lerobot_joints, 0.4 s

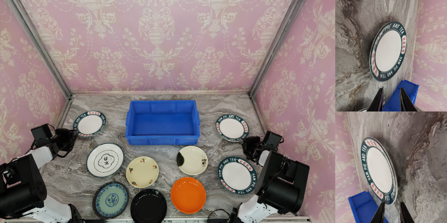R joints -30 93 38 7 -28 62, 362 -420 54, 74 12 -66, -66 -10 -75, 23. L joints 26 91 44 5 29 -67, 393 404 94, 79 -15 -59, 58 -10 81, 25. Camera -118 -49 887, 63 0 -78, 0 -100 -1
{"right_j1.pos": -29.8, "right_j2.pos": 92.7, "right_j3.pos": 38.2, "right_j4.pos": 6.7, "right_j5.pos": -28.4, "right_j6.pos": 62.5, "right_grip.pos": 24, "left_j1.pos": 26.2, "left_j2.pos": 91.0, "left_j3.pos": 43.5, "left_j4.pos": 5.4, "left_j5.pos": 28.7, "left_j6.pos": -67.4, "left_grip.pos": 26}

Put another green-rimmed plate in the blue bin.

{"right_j1.pos": -28.9, "right_j2.pos": 97.4, "right_j3.pos": 38.1, "right_j4.pos": 11.7, "right_j5.pos": -28.2, "right_j6.pos": 62.9, "right_grip.pos": 25, "left_j1.pos": 26.2, "left_j2.pos": 91.0, "left_j3.pos": 43.5, "left_j4.pos": 5.4, "left_j5.pos": 28.7, "left_j6.pos": -67.4, "left_grip.pos": 25}
